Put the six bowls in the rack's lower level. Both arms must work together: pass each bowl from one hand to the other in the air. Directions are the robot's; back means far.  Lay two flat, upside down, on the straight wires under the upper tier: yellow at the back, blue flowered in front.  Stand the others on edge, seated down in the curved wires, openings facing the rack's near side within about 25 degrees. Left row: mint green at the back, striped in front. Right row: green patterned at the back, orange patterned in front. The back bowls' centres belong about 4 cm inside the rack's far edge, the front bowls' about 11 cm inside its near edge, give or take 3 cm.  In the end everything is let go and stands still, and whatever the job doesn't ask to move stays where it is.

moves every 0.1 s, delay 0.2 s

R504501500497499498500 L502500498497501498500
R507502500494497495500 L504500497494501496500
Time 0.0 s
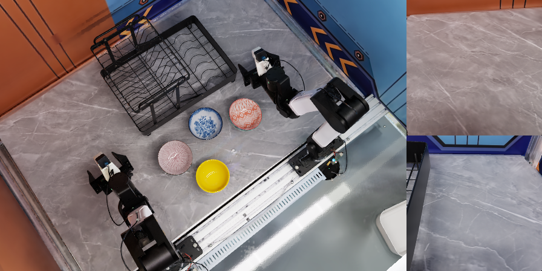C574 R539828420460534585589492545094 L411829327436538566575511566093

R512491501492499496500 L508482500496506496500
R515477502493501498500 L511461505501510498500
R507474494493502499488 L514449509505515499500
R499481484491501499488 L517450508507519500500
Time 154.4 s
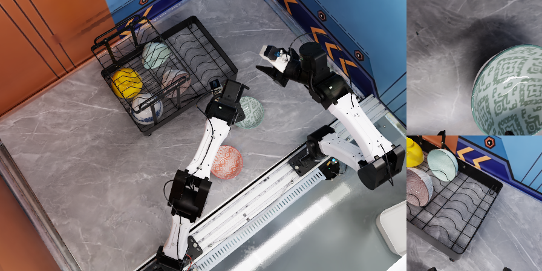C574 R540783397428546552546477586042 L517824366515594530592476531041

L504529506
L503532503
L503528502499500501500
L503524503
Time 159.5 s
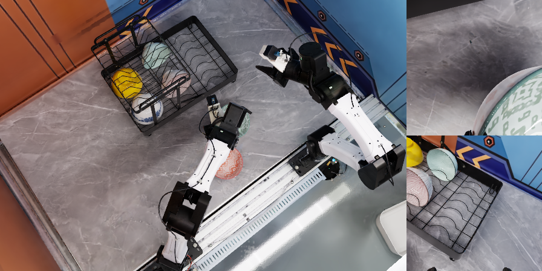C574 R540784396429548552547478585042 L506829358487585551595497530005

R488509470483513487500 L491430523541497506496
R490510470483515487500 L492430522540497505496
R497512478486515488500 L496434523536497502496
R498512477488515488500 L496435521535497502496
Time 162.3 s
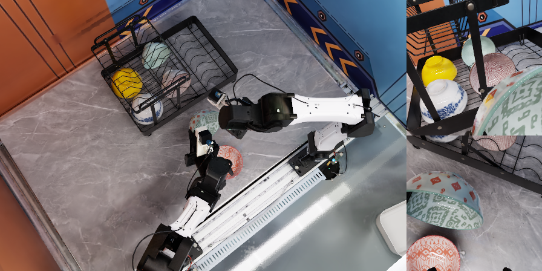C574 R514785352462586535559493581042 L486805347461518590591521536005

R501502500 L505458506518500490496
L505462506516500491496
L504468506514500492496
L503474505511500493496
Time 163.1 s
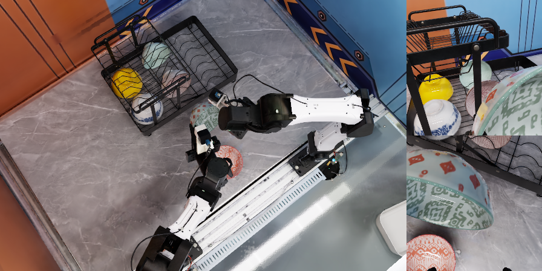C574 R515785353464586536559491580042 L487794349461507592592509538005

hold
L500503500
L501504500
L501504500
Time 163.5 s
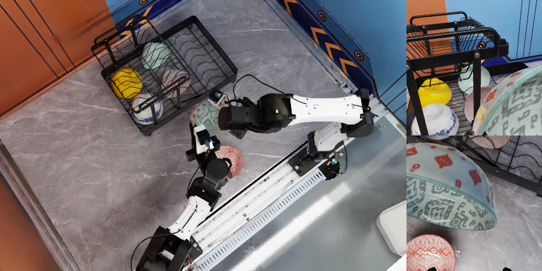C574 R515785353464586536559491580042 L487793349461505592592506539005

L500504500
L500504500
L500504500
L499503500
L499503500
L499503500
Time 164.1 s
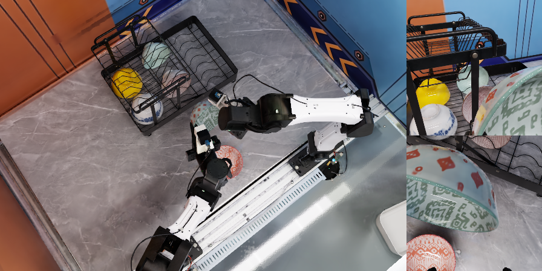C574 R515785353464586536559491580042 L487793349462506592592506538005

R497502503500498501500 L499503499
R494504505500496502500 L499503499
R493511513500496503500 L499503499
R493513518500496504500 L499503499
R495506515500496505500 L500503500
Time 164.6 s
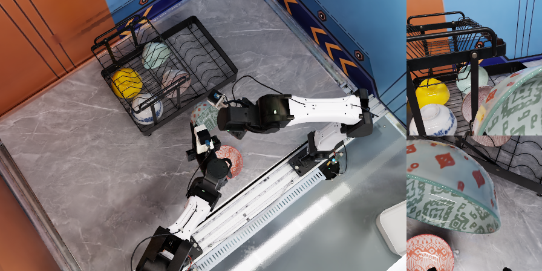C574 R514789354465586537558489581042 L487793349462506592593506538005

R491501511500496506500 L500502500
R488498509500496507500
R489500510500497506500
R490501509499498505500
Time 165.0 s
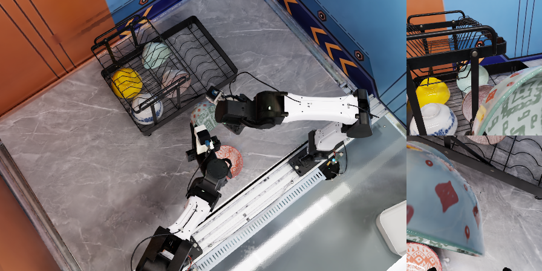C574 R514794359466587537558488581042 L487793349462506592593506537005

R489500506499498504500
R489500504499498504500
R490502504499498503500
R491503503499498502500
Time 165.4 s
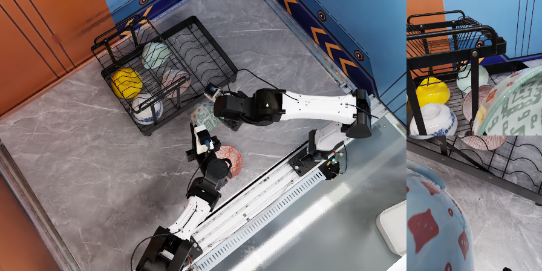C574 R512796362464586537559490580042 L487793349462506592593506537005

R492504504
R492505503499498501500
R493503503
R494501501500498501473
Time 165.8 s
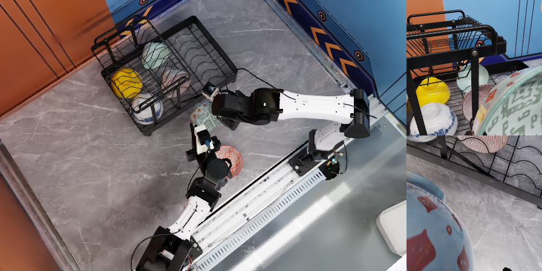C574 R511798363464586537559490580042 L487793349462506592592506537005

R495499500500498501473
R495498500500498502485
R496498501
R496498501
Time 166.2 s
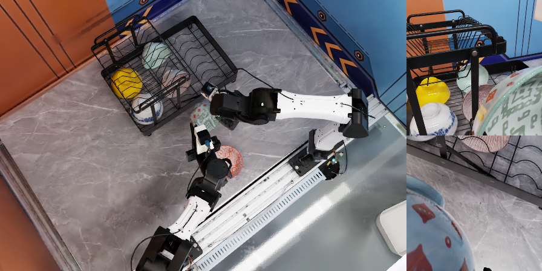C574 R510799363465586537559490580016 L487793349462506592593506537005

R497498501
R498498501499499501485
R499499500499499501485
R500499501500500500491
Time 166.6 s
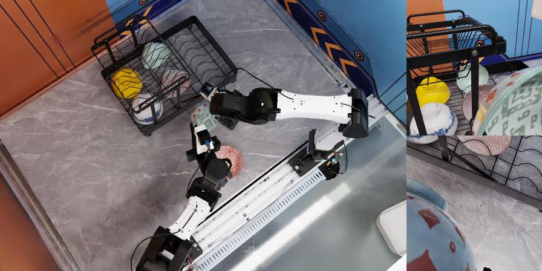C574 R509798363463586536557491581010 L487794348462506592592506538005

R503499502503500498493 L502497501
R504499503503501498493 L502497502
R504499503503501498493 L502497502
R504499503503501498493 L502497502
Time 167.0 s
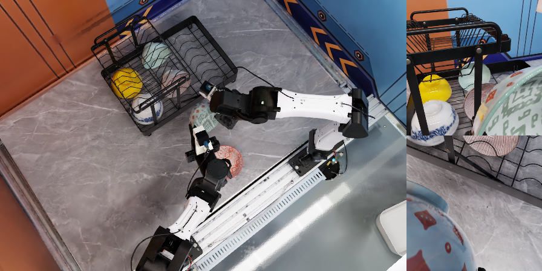C574 R508798363461586533558494582008 L486794348461506592592505539005

R504499503503501498493 L502497501
R504499503503501498493 L502497501
R504499503503501498493 L502497502
R503500503503500498493 L502497501
R503500503 L501497501
R503500503 L501498501
R503501503 L501498501
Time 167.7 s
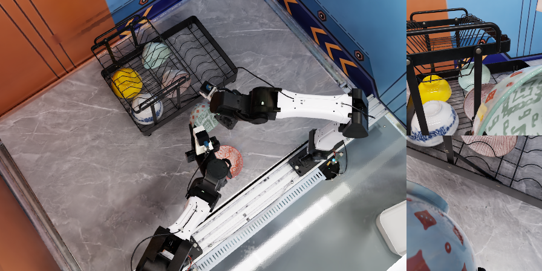C574 R509798363462586534558493581008 L486794348461506592592505539005

R503501503 L501498501
R503501502
R502502502
R502502502
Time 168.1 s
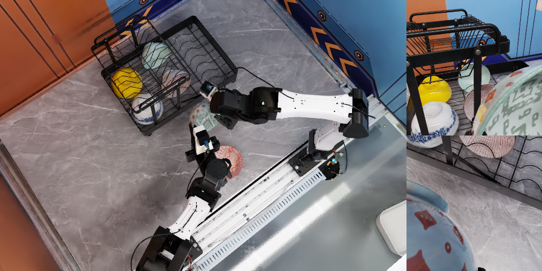C574 R509798363461585535558493581008 L487794348461506592592505539005

R502503501
R502503501
R502503501
R502502501
R501502500
R501502500
R501502500
R501502501
R501502500
R501502500
R501502500
R501502501
R501502500 L501500500500500500522
R501502500 L501500500500500500522
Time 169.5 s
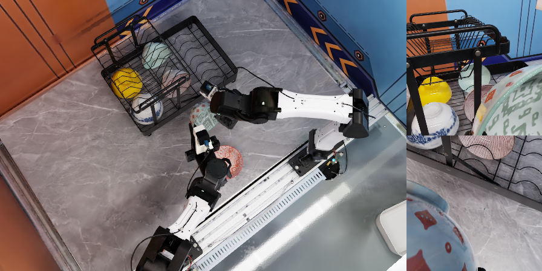C574 R508797363461585536558492581008 L486793349461506592592506539005

R500502497497501501494 L500500499501499498516
R491494491492503509494 L494503497502497496500
R489492490491503511494 L492503497502496495500
R489492490491503511494 L493503497502496495500
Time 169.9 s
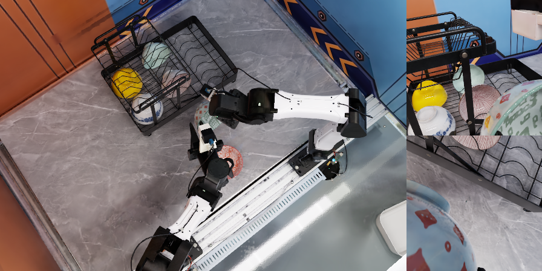C574 R512800366470586542553479582008 L489793349466506594593511534026

R489492490491503511494 L493503497502496495500
R490492491492502510494 L494503497501497497500
R491491493494501508494 L495506491499496499500
R493492495496500506494 L497508485497496501500
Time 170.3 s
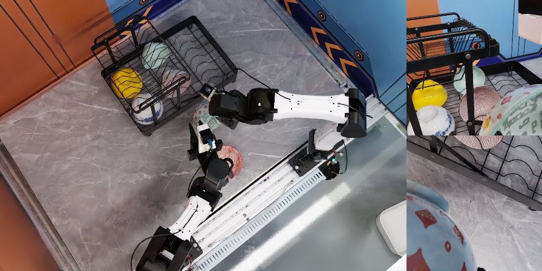C574 R511800365469586539556483581008 L489792349464505593593507536026

R491492507502497506494 L505513476494498501505
R490491517508494505494 L511516469492501500500
R492494533514492503494 L513523474488504498505
R494498541518490501494 L511531480484505497500
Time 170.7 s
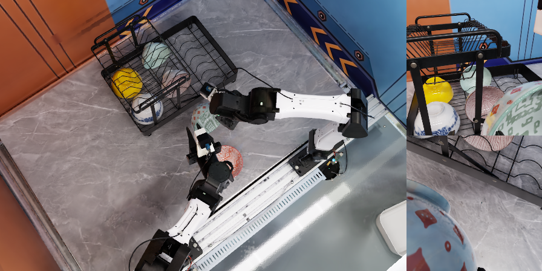C574 R510799364464586536557490582008 L488792345460505591591503540029

R496501541518490500494 L507535487483504499500
R498500543519490499494 L507537489481504497500
R498497544520490500494 L507535490480505495500
R497495540519492501494 L507528492482505494500
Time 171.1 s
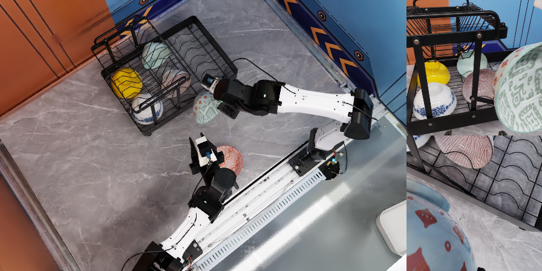C574 R511800375461582542552482583008 L490796339462514591592500539032

R498495542520492501494 L508526490481505492505
R498495544522491500494 L508529488479505490505
R497494535518492501494 L507526489481505492500
R496492537519491501494 L507527487480505492500
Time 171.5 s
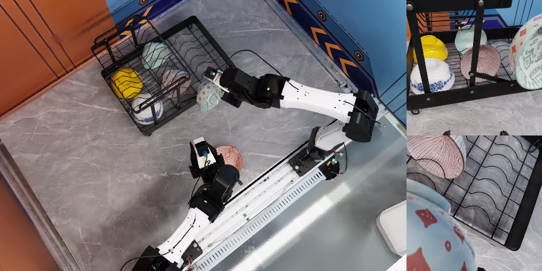C574 R513802387459576550547470583008 L491801337465529589592496538035

R494489540521490502494 L508528485478505491500
R493489534518491502494 L507524487481504492500
R497492537518492501494 L507524485480504491505
R498494537518492501494 L507526483478504490505
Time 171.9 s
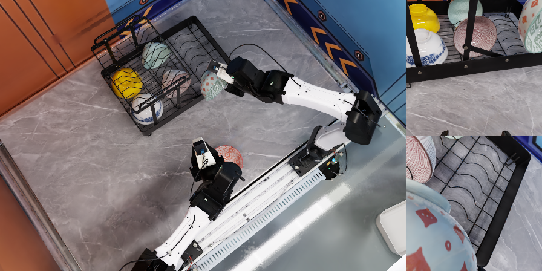C574 R516804400458569559541456580008 L493806335472545585593490536036

R497496530515493501494 L506523485480504492500
R500498525512496500494 L506523484479503491500
R498498520509496501494 L508526481477503490500
R496498514507497502494 L509528478474503488500
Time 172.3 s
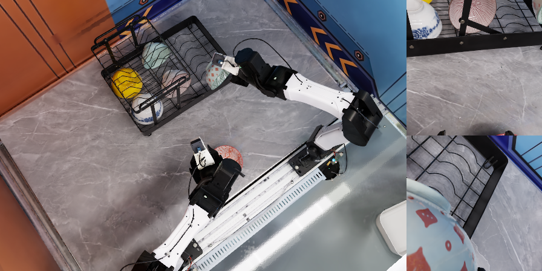C574 R519805408458564565538448576008 L494809333477557579592485537041

R495499510505497501494 L510530476472503487500
R493497506505498501494 L509531473471503487500
R491496505504498502494 L510530472471503487500
R492497505504498502494 L508525475476504491500
